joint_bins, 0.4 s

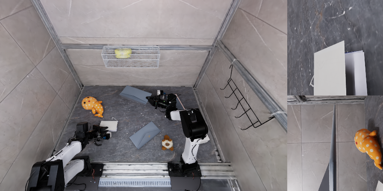R joints 12 109 52 57 -53 91, 432 -78 193, 43 90 -1, -3 0 -100, 5. L joints 5 58 11 1 38 95, 246 220 60, 59 -57 -56, -69 0 -72, 18. Camera -141 -40 894, 65 -1 -76, 0 -100 1

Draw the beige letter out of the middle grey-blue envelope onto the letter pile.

128 128 128 128 128 128 0 126 162 144 118 123 126 71
